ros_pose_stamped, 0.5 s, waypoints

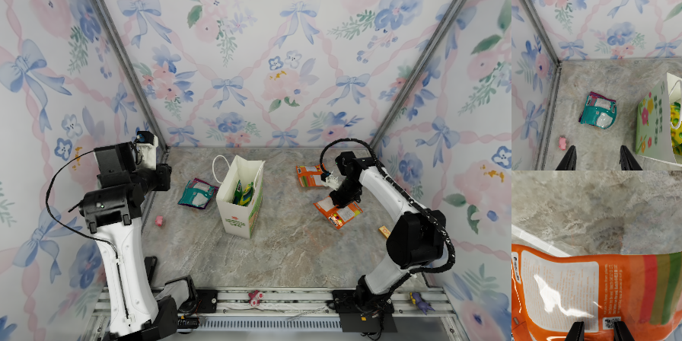R 312 -256 133, 2 1 -100, 53 -85 0, 24. L 275 342 398, 81 -2 -59, -2 -100 0, 40. Camera -116 78 887, 62 -1 -78, 0 -100 1
right_pose: {position: {x: 0.3123, y: -0.2557, z: 0.1332}, orientation: {x: -0.961, y: -0.278, z: -0.010, w: 0.002}}
right_gripper: {position: 0.0240}
left_pose: {position: {x: 0.2749, y: 0.3423, z: 0.3980}, orientation: {x: 0.892, y: -0.010, z: 0.452, w: 0.005}}
left_gripper: {position: 0.0402}

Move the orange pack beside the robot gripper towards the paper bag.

right_pose: {position: {x: 0.2189, y: -0.1263, z: 0.1042}, orientation: {x: -0.995, y: -0.101, z: 0.010, w: -0.002}}
right_gripper: {position: 0.0216}
left_gripper: {position: 0.0398}
